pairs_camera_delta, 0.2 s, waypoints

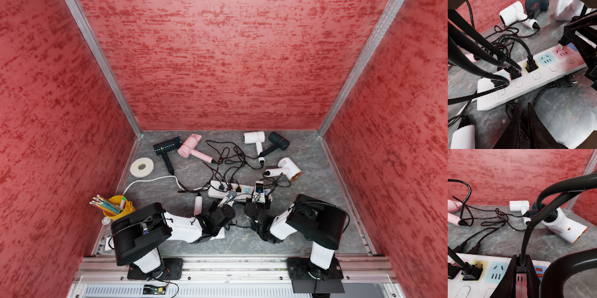R 156 180 865, 14 -65 75, 99 4 -14, 15. L 12 244 855, 30 -25 92, 85 51 -14, 13. Camera 877, 0 -62 -78

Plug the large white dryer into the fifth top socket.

R: position x=+0 y=+0 z=+0 rotation rx=+0.0 ry=+0.0 rz=+0.1 grip=-15 | L: position x=-3 y=+1 z=-1 rotation rx=-0.1 ry=+0.0 rz=+0.1 grip=-1
